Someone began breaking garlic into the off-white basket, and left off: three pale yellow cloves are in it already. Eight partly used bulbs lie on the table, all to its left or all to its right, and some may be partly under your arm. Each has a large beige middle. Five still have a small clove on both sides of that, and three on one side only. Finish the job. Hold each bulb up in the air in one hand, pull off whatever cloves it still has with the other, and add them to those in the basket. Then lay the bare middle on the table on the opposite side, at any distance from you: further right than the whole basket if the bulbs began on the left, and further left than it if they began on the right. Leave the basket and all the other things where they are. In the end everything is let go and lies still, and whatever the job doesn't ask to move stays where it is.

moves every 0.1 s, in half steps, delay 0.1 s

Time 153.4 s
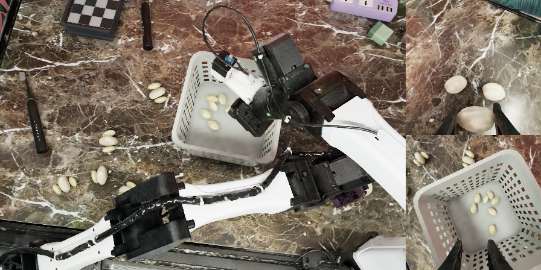C571 R516681328458586529561503579029 L578706303563572530544500410041

R517436488510514503500 L493538507494488517490
R515436492511512505500 L493534507496490515490
R512442497511512507500 L493528505498492512490
R508450499509508507500 L491524505499494510490
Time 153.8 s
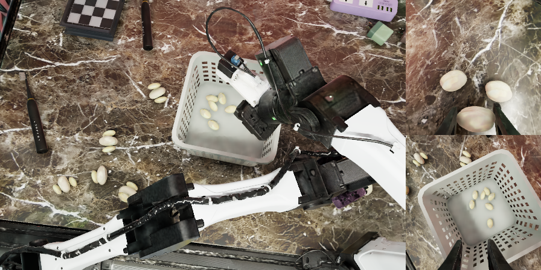C571 R519676326461586532564500577029 L578712304557577529547498412041

R502458502509506507500 L493520505501494508490
R500460502507506507500 L493518505503496508490
R498460502507506509500 L495518505503496508490
R498460502507504509500 L495518505505498507490
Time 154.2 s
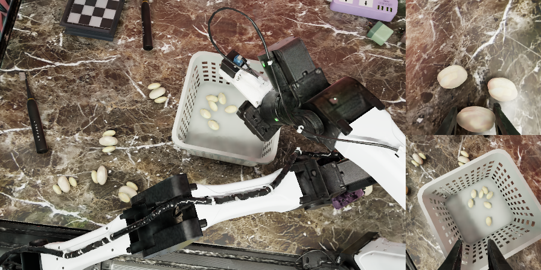C571 R520675325462586534566500575029 L577715304555579528549498413041

R497464504507504507500 L495516505505498507490
R496476502505502505500 L495510505505498505515
R498492502 L495506505505498505515
L497506504505498505514
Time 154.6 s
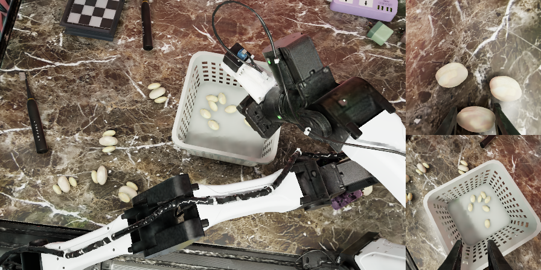C571 R519670326459583537567499574029 L577716304554579528549498413047

L497506504505498505500
L497506504505498505500
R500504500 L496506502505498505500
L496504500
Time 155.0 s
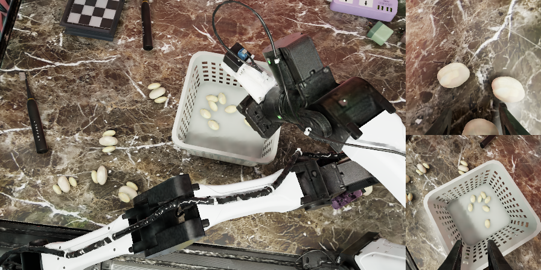C571 R519670326459583537567500574029 L577717304553580530550500413054

hold
hold
hold
hold
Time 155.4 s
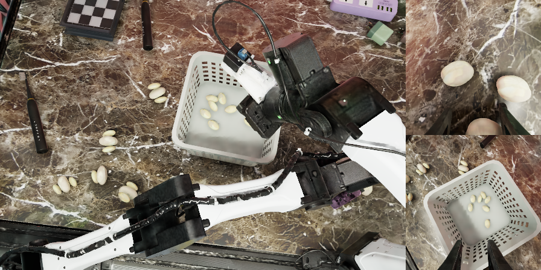C571 R519670326459583537567500574029 L576717305551580531551501414054

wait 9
L496466497496498500500
L489434495494496501500
L466424484490490501500
L440428473486486502500
